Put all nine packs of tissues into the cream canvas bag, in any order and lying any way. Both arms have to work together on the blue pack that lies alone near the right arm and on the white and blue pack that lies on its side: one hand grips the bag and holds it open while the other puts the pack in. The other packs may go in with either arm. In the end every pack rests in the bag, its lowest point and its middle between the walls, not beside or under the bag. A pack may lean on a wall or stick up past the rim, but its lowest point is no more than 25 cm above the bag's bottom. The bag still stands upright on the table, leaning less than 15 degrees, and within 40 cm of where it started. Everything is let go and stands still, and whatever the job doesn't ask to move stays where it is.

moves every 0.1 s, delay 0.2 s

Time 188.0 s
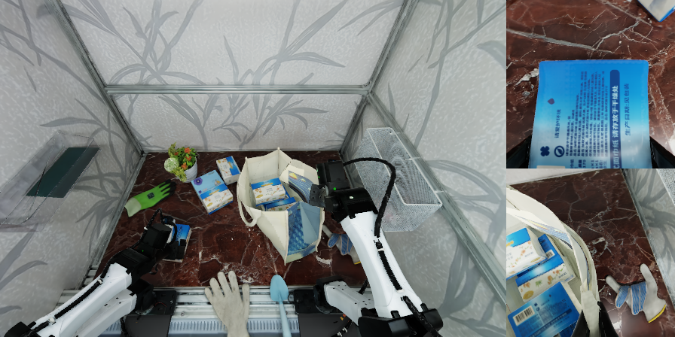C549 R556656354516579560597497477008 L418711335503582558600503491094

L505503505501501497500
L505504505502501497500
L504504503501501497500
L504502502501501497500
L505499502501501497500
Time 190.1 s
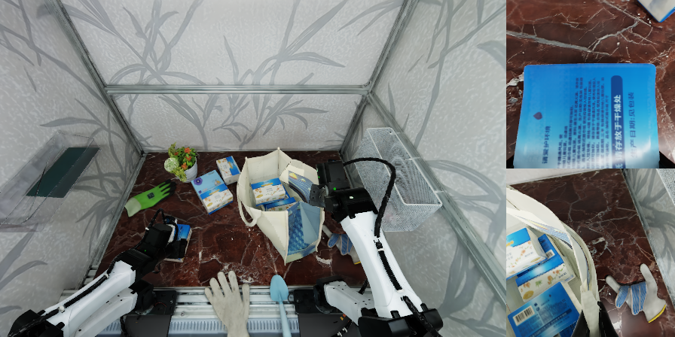C549 R556656354516579560597497477008 L419714336506581558600500491081

L499493497499500501489
L498476494499500501494
L499460491499500501494
L507437493500503499494
L514426492500505498504
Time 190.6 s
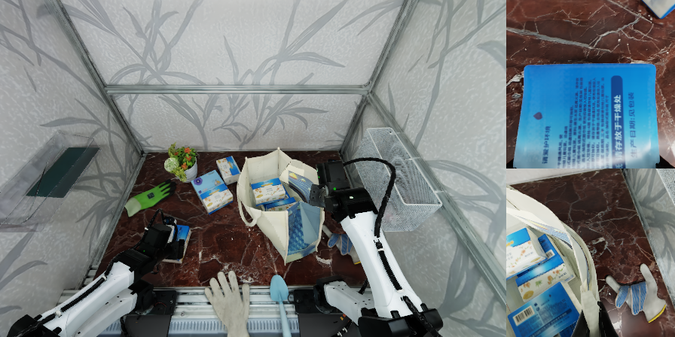C549 R556656354516579560597497477008 L418712335505582557600500491077

L524426493497508497500
L531432494494511496500
L539439499493512496500
L545441502494513495500
L551441506496514493500
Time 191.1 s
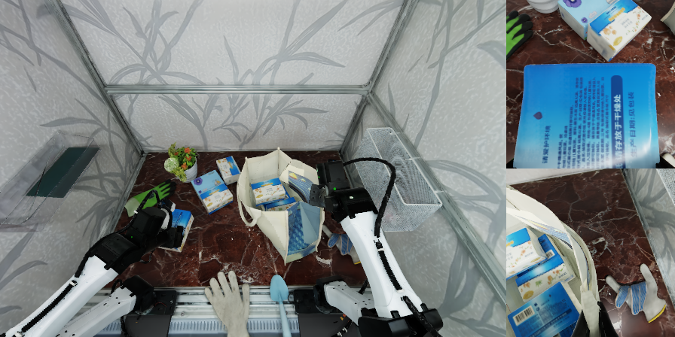C549 R556656354516579560597497477008 L428681336516579559598495480077

L553439509497514492500
L556441511498515492500
L558441511499515491500
L562445511500517491500
L563448512501518492500
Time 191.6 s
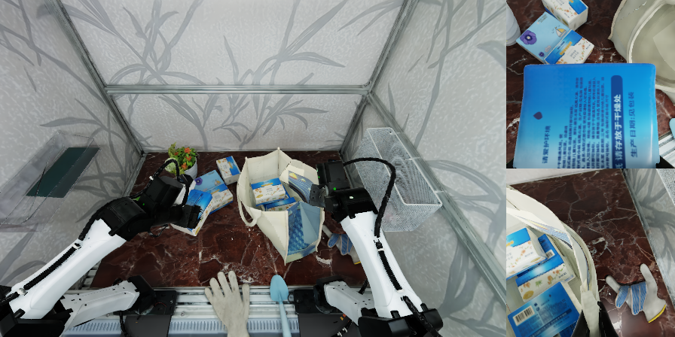C549 R556656354516579560597497477008 L449658342533580551592487462077

L568455514502521493500
L571460515503523494500
L576469515504526495500
L578475515505528496500
L579487515506530496500
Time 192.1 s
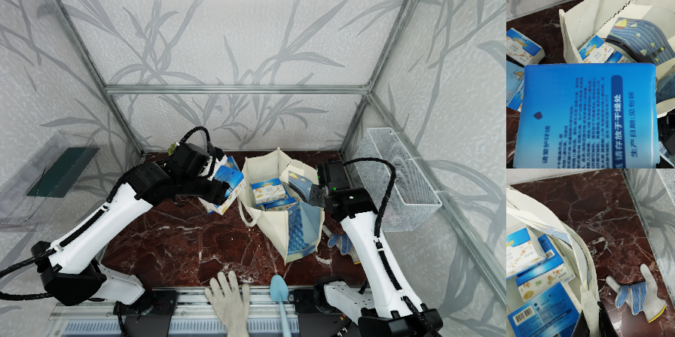C549 R556656354516579560597497477008 L476640352550575543579480442077

L579497516506532496500
L573517512503533497500
L568531509500533498500
L557544498497532499500
L550547491496530499500
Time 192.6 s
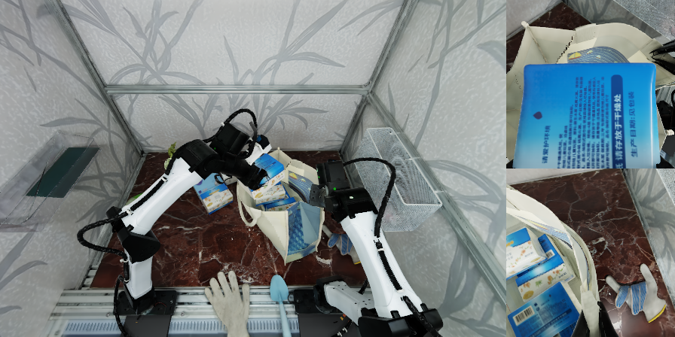C549 R556656354516579560597497477008 L507641363565572526555480419077

L541545479496528500500
L537538474497526499500
L532532468498524500500
L528528465499521501500
L524526466499518501500
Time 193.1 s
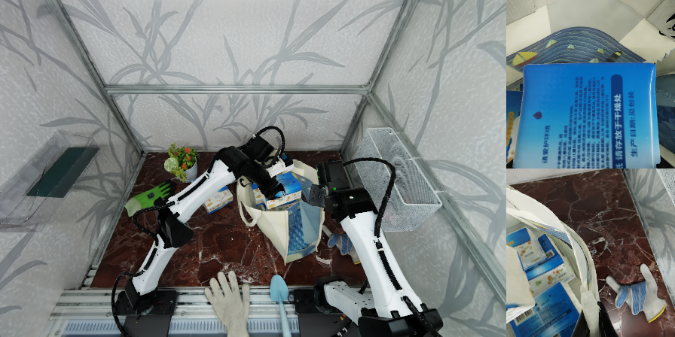C549 R556656354516579560597497477008 L524665361565576498527475407077

L520525466499515502500
L516527473498511502500
L514531480498508501500
L513527490499505499500
L512518495501504497500
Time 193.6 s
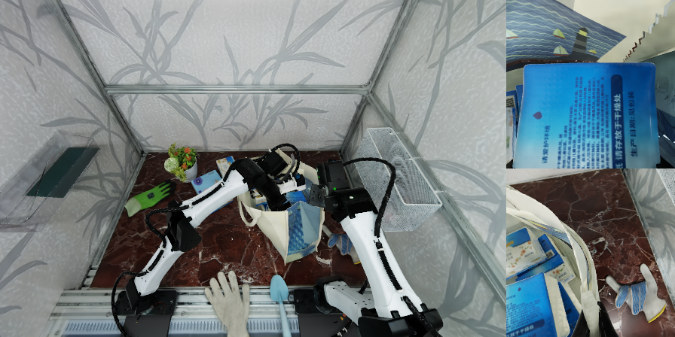C549 R556656354516579560597497477008 L530675351560579488514475404077

L512503498502503494500
L508501496501503496500
L505497494500503497500
L503496493500503498500
L502496492499503498500
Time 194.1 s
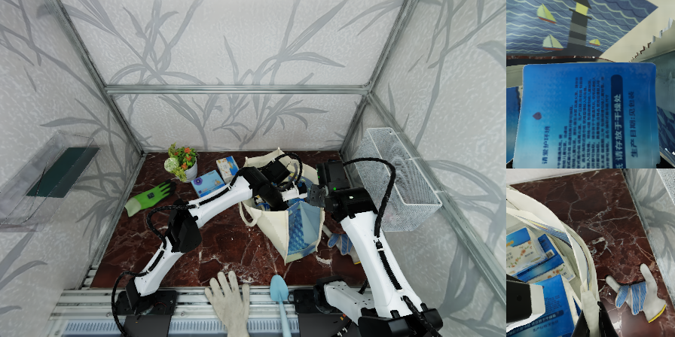C549 R556656354516579560597497477008 L533683351560579487512475404077

L502496492499502498500
L502496492
L501496493
L501496494
L501496495
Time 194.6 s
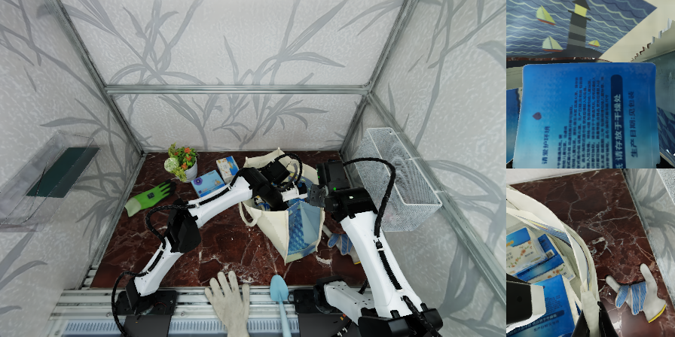C549 R556656354516579560597497477008 L533683351561578487511475404077

L501496496
L500497496
L500497497
L500498498
hold
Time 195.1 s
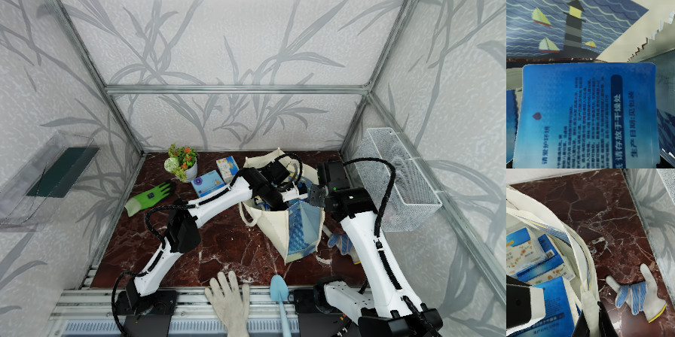C549 R556656354516579560597497477008 L533683350561578486510474404077

hold
hold
L500499501500500500519
L500499500500500500519
L500498501500500500512
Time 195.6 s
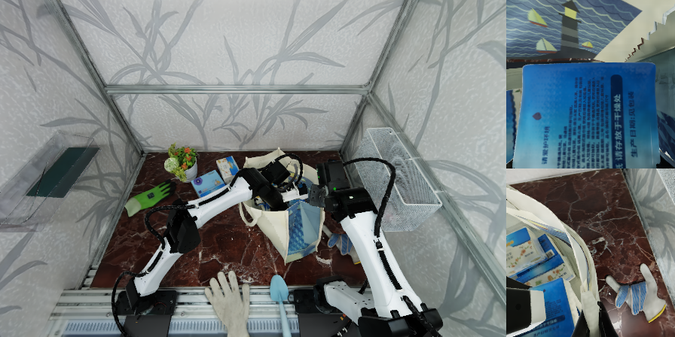C549 R556656354516579559597497477008 L533682349561578485510474404080

L502497502
L500493502
L499490503
L496482503
L493475503
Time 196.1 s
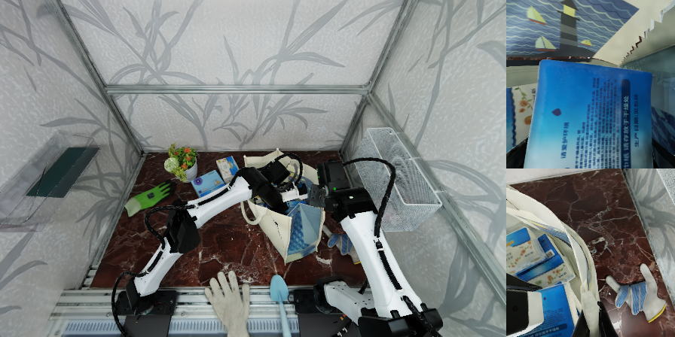C549 R557656354516579560597497477008 L532681349561578485510474404094

L488471506
L483476507500500501500
L478489510499499503500
L475500513498498505500
L472493519501495504500
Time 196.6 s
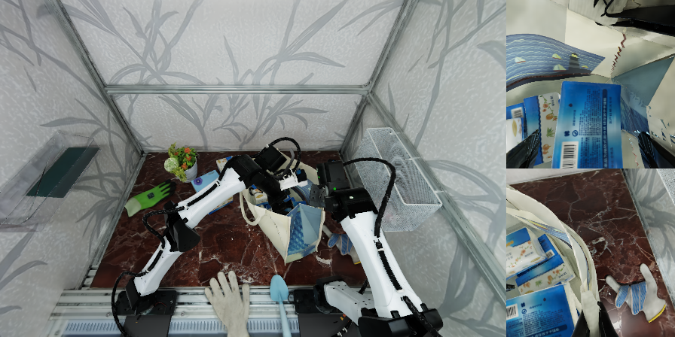C549 R557656354516579560597497477008 L530664351566575489509478403094

L470482524504493501500
L462470528508489501500
L454460530511486502500
L442455533511480504500
L434457535510474507500
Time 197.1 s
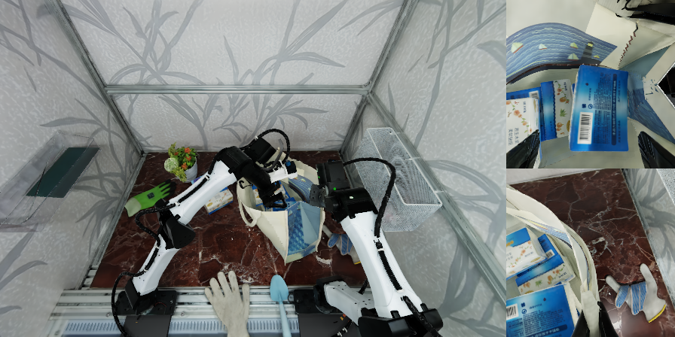C549 R557656354516579560597497477008 L521658357565575494515480403094

L430469535504467509500
L428480534498463509500
L432496531491460509500
L436509530486459509500
L441521529483459509500
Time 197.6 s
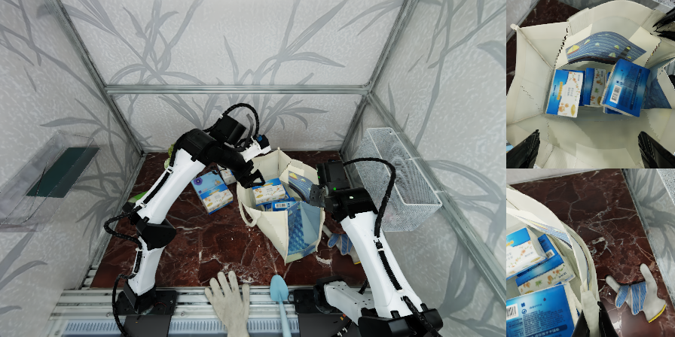C549 R557656354516579560597497477008 L495639368560577523548488413094

L444526527482459508500
L445530525482459508500
L445533523482459509500
L447540522483460511500
L448547522484461514500
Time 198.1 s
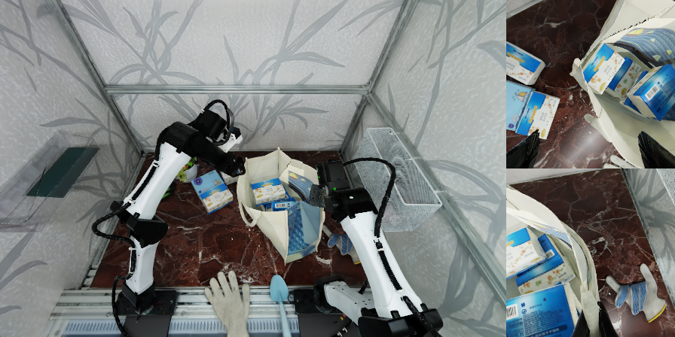C549 R557656354516579560597497477008 L478645376543586528580478444094

L451564522484463518500
L453574523484465521500
L460583523486470521500
L466586525490475521500
L474580522494482517500
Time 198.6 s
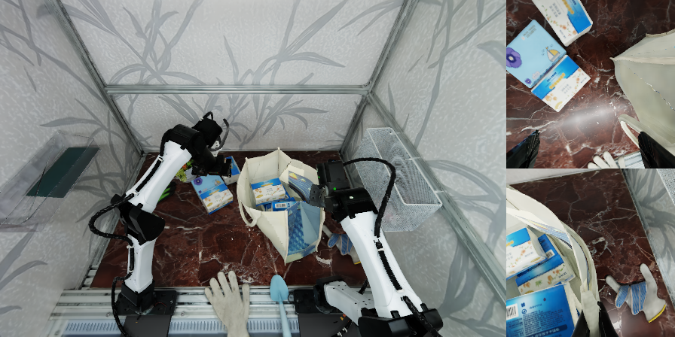C549 R557656354516579560597497477008 L463662380519596522598484485094

L481570521498488512500
L486551519501492508500
L488538519503494506500
L489525516503495505500
L488520512501496505500
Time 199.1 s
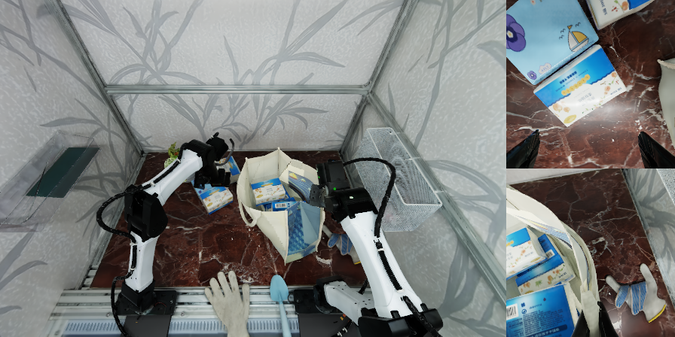C549 R557656354516579560597497477008 L458685383504599514600496500094

L487517509500496506500
L486516507499496506500
L485516506499496507500
L485516506499496507500
L487516504498496506500
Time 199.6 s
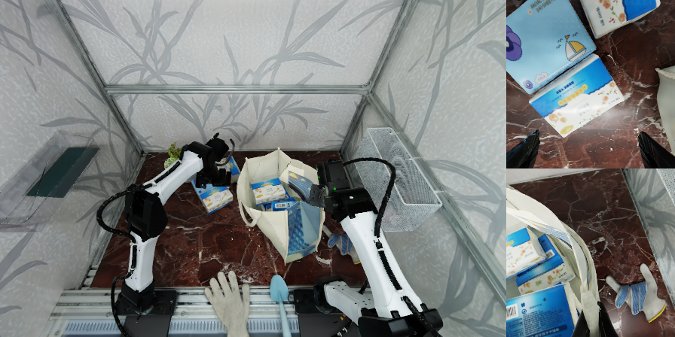C549 R557656354516579560597497477008 L458687386504598517600495501094

L491514502498497505500
L496509500499499503500
L499502499
hold
L501497500
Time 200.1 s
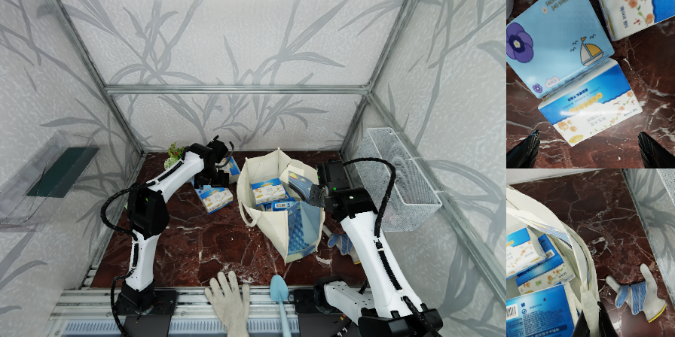C549 R557656354516579560597497477008 L454692387498599516600501505094

L502497499
L502497499
L502497499
L501497499
L501497499
L501497499
L501497499
L501502499499500499494
L501507499497499499494
L502518499494498499489
L503528499491498499489
L502537499489497499489
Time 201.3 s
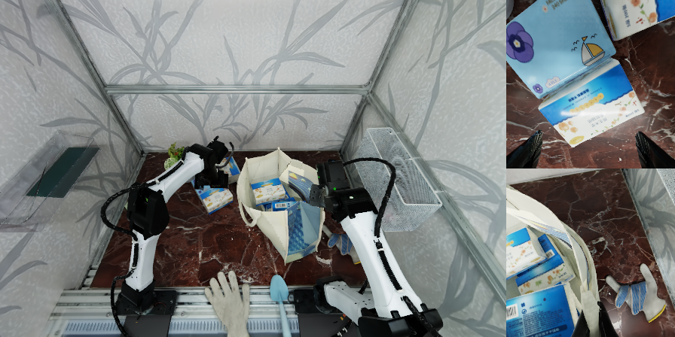C549 R557656354516579560597497477008 L454692387498599515600501505087

L502540500488497499489
L501533501491497498489
L501525503493497498489
L501518503495497498492
L501517503495497498500
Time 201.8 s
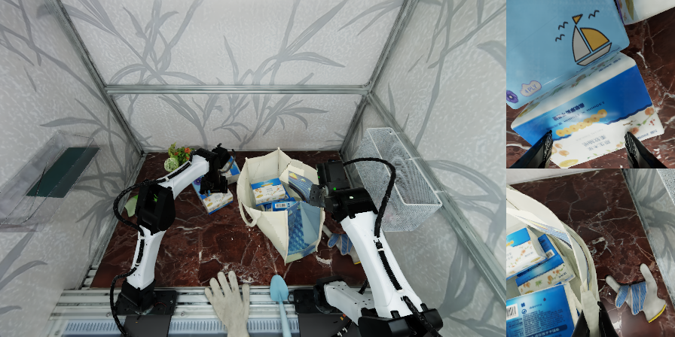C549 R557656354516579560597497477008 L455703386498600504600502506067

L500515502495497498500
L500513503496498499500
L500512500497498499500
L500511497497498500500
L502511491497498500500
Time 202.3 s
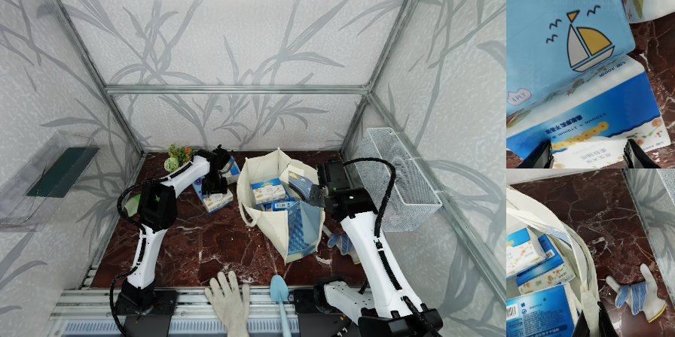C549 R557656354516579560597497477008 L455706386499600502600501508061

L504511485497499500500
L506510478496499500500
L507508471496499500500
L508508470495500501500
L508509471495500501500
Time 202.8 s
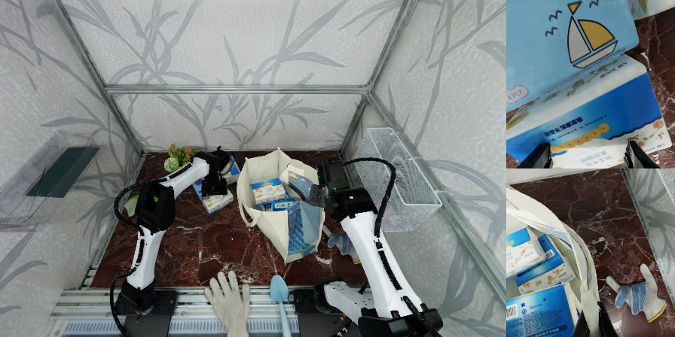C549 R557656354516579560597497477008 L456707384500600504600500510061

L506509478495499501500
L504510482494499501500
L502505485494499501500
L501500487494500501500
L501486488495502500500
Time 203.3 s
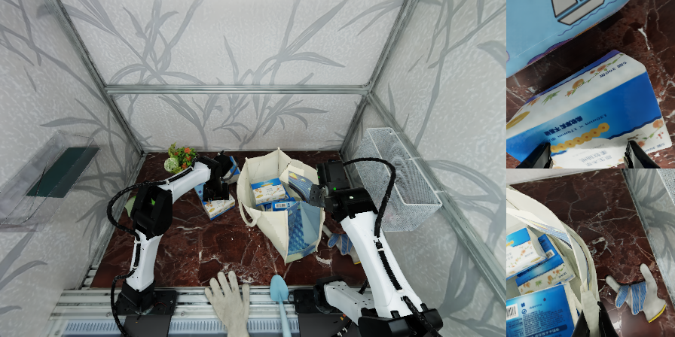C549 R557656354516579560597497477008 L458707379500600504600500510061

L500472488496504499500
L498464490500514493500
L496459493505524488500
L495464494510532485500
L494474500513535483500
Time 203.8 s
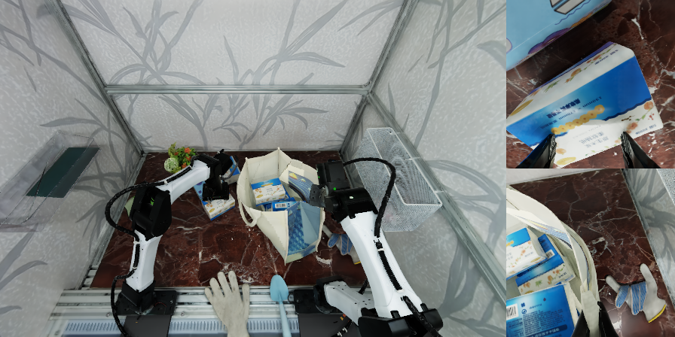C549 R557656354516579560597497477008 L459702376502600502600498504061

L496486504516536484500
L500492507519538485500
L503492509523538486500
L504488511527538486500
L504486513530536487500
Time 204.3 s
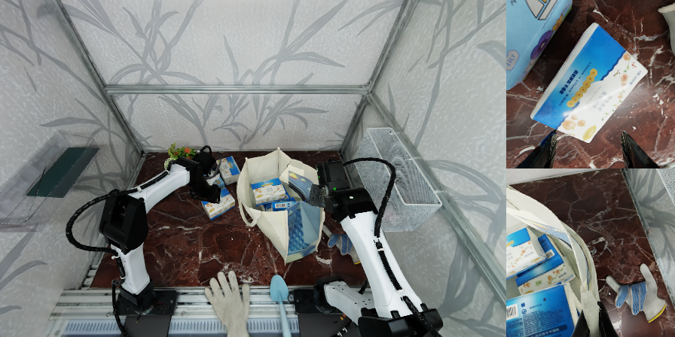C549 R557656354516579560597497477008 L453696373521597510592484465061

L504485514531534488500
L506485514529530490500
L507485514527526492500
L507485513522520493500
L507485512517515494500
